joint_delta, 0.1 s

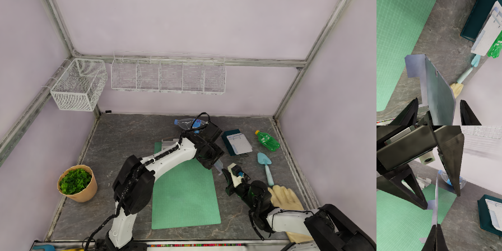R joints 34 85 17 59 -3 -8, 312 -83 143, 79 60 -17, 62 -78 13, 1. L joints -41 112 97 -43 12 -86, 354 -47 160, 24 -50 -83, 60 -60 53, 51. Camera -95 85 881, 66 1 -75, 7 -100 6

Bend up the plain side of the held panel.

R500500500500500500499 L499497502498496498499
